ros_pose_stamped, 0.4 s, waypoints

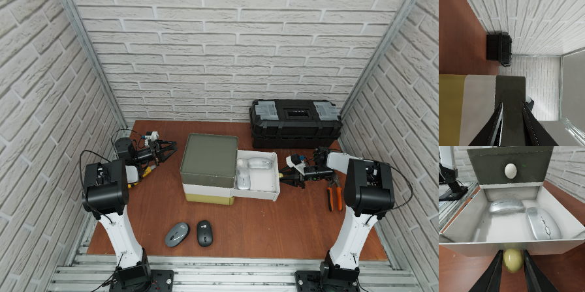R 362 -194 106, 8 93 -36, 100 -10 -2, 29. L 447 243 185, 42 -91 -1, 3 1 100, 30. Camera -122 59 880, 64 0 -77, 1 -100 1
right_pose: {position: {x: 0.3622, y: -0.1943, z: 0.1059}, orientation: {x: -0.615, y: -0.549, z: -0.413, w: 0.388}}
right_gripper: {position: 0.0288}
left_pose: {position: {x: 0.4473, y: 0.2425, z: 0.1848}, orientation: {x: 0.690, y: 0.164, z: 0.141, w: 0.691}}
left_gripper: {position: 0.0301}

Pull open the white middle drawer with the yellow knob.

right_pose: {position: {x: 0.3602, y: -0.1946, z: 0.1088}, orientation: {x: -0.611, y: -0.549, z: -0.417, w: 0.390}}
right_gripper: {position: 0.0096}
left_pose: {position: {x: 0.4473, y: 0.2425, z: 0.1848}, orientation: {x: 0.690, y: 0.164, z: 0.142, w: 0.690}}
left_gripper: {position: 0.0298}
